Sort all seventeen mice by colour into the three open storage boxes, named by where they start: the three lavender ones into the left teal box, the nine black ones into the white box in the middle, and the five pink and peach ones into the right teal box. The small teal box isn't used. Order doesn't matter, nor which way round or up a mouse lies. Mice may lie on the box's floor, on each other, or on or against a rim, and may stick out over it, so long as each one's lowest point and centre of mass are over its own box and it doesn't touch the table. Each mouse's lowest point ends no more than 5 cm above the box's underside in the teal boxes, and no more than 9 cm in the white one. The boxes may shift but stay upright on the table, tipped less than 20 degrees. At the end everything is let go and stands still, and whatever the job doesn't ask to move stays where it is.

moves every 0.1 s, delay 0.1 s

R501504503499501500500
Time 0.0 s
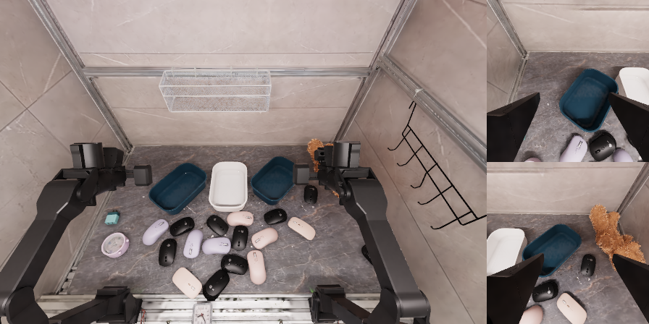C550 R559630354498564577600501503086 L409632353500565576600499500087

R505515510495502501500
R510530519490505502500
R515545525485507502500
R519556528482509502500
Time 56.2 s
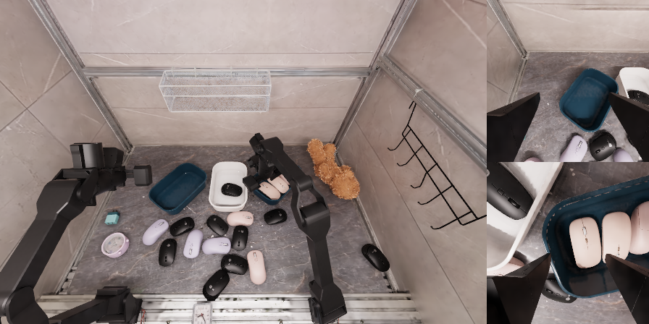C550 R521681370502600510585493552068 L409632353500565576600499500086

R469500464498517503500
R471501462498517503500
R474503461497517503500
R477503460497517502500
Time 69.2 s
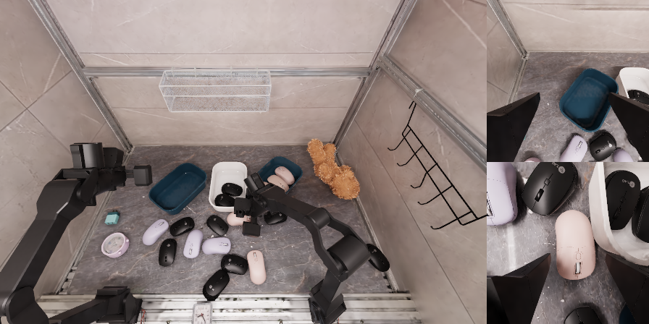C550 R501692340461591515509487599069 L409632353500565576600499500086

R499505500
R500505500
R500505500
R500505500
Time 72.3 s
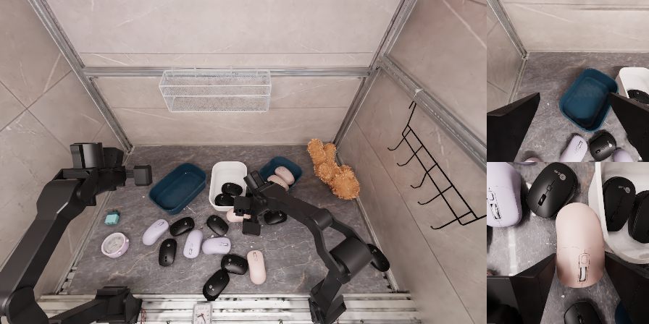C550 R501688340462591515509487599054 L409632353500565576600499500086

R500484500
R499483500
R499484500
R499483500
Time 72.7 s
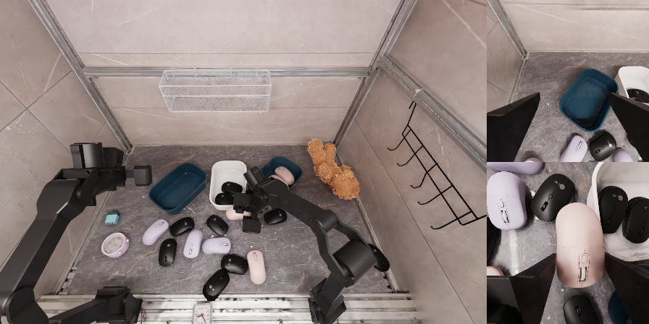C550 R501683340462591515509487599054 L409632353500565576600499500086

R500487500
R500493500
R500497500
hold
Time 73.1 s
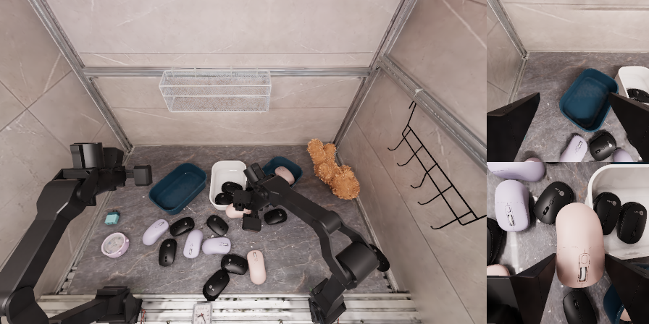C550 R501679340462591515509487599054 L409632353500565576600499500086

hold
R506498512500505500490
R523496539499517499490
R547496566497530498490
R566498579496538498490
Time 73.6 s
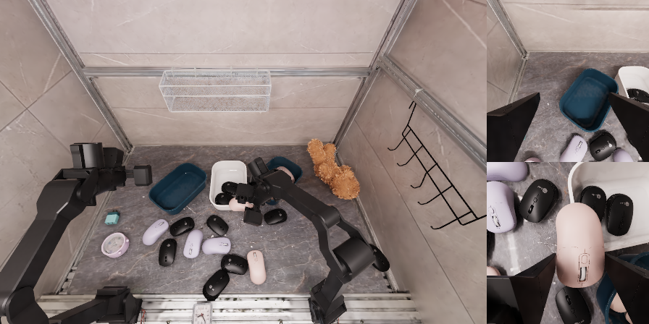C550 R507678350465592519523488597054 L409632353500565576600499500086

R569499569497536498490
R552501544498525498490
R523500518499511499490
R503500504
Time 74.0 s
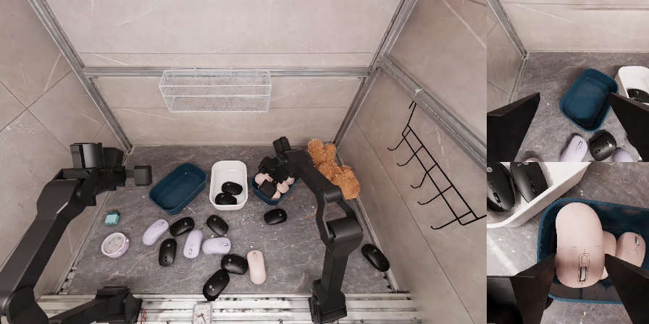C550 R529678373478593529560490579054 L409632353500565576600499500086

R499500500
hold
hold
hold
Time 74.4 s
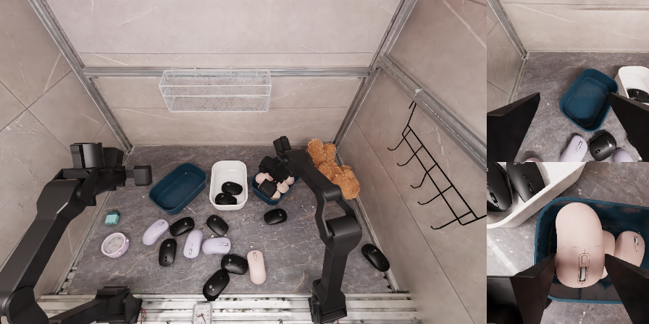C550 R529678373479594528561490579054 L409632353500565576600499500086

R500512501
R500534501
R500540499
R500524499
R500506499
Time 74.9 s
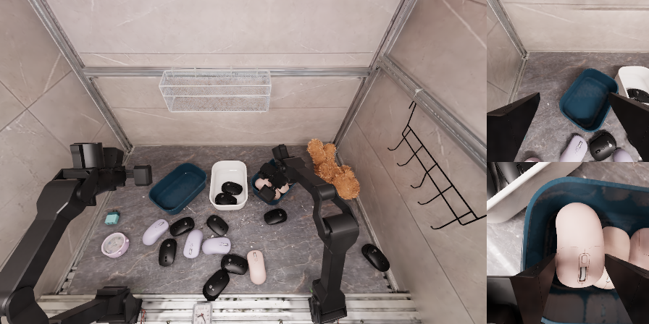C550 R530689373479594528561490579054 L409632353500565576600499500086

hold
hold
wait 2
R500500500500500500515
R500499500500500500515
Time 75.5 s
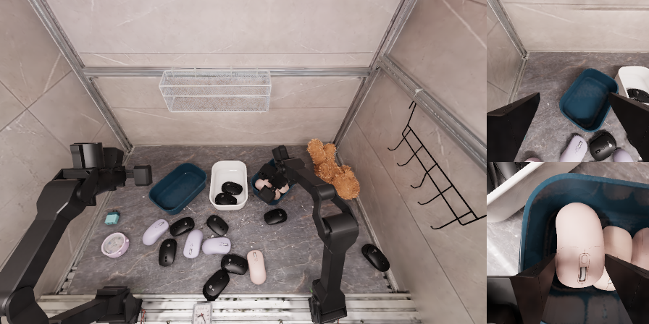C550 R530690373479594528561490579055 L409632353500565576600499500086

R500492500501500500512
R500487500
R500486500
R501486500
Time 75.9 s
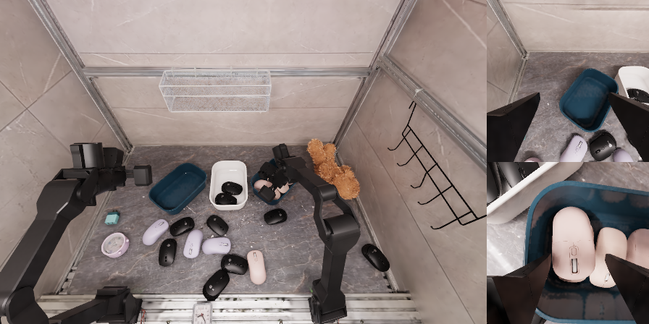C550 R529686373478593529561490579068 L409632353500565576600499500086

R501485499
R500485499
R500487500
R500493500
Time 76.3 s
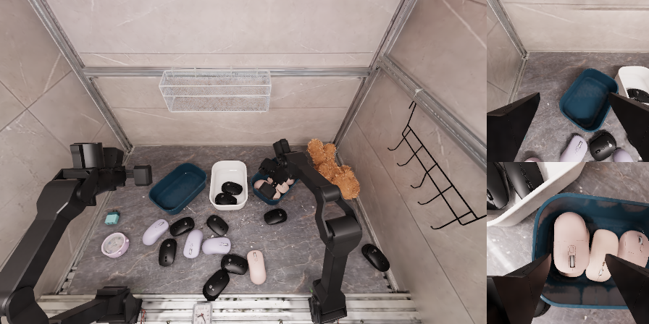C550 R529680373478593529561490579068 L409632353500565576600499500086

hold
hold
hold
R492501498
R472503491498500501500
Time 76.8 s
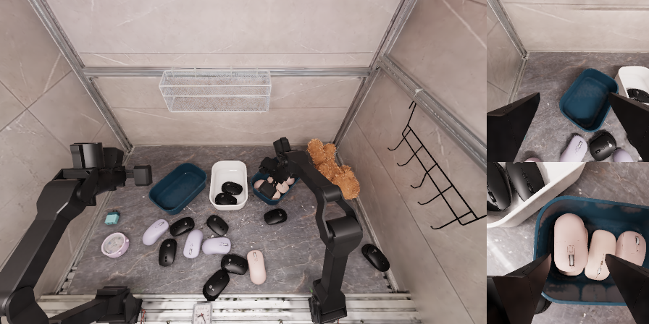C550 R529679373478593529561490579068 L409632353500565576600499500086

R446503480498500502500
R426504468498501503500
R415505455498501504500
R413504445498501505500
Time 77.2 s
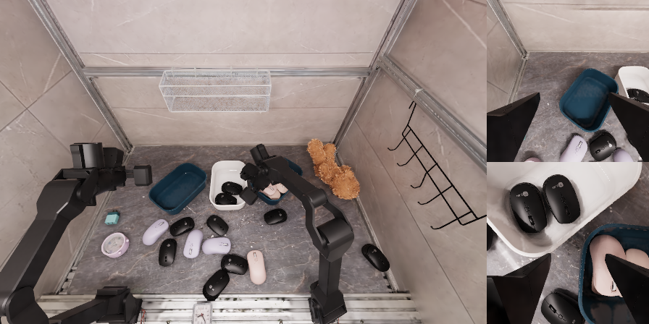C550 R507680363476593527561493579068 L409632353500565576600499500086

R420504439498501505500
R433503440498501505500
R451502449498501504500
R471501468499501503500
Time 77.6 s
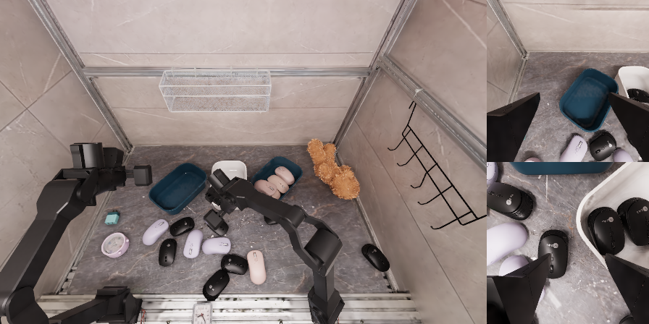C550 R475682337470592524563500578068 L409632353500565576600499500086

R489500488
R498500498
hold
hold
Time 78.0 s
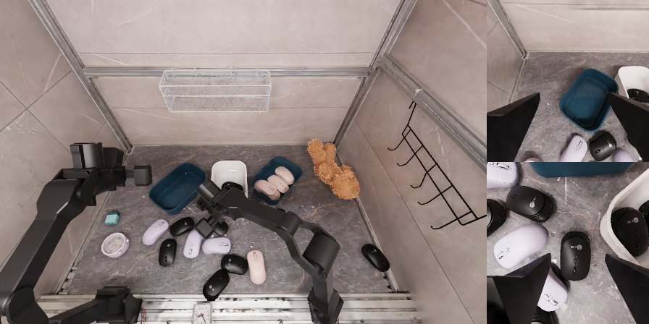C550 R472682334469592524563501578068 L409632353500565576600499500086

hold
R500511501
R499532502500501500500
R500551501
R502545498499502499500
R502522499
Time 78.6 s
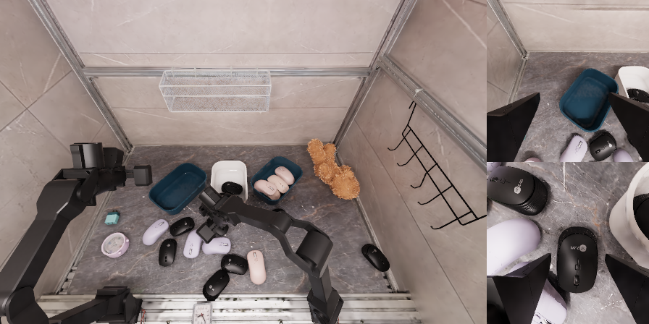C550 R473695334470592525563500577068 L409632353500565576600499500086

R500504500
hold
hold
hold
R500500501500500500478
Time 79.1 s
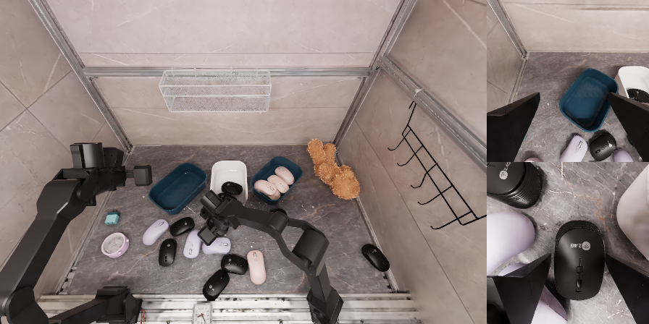C550 R473699334470592525564500577068 L409632353500565576600499500086

R500499501501500501478
R500500501500500500488
R500500500500500500491
R500494500500500500491
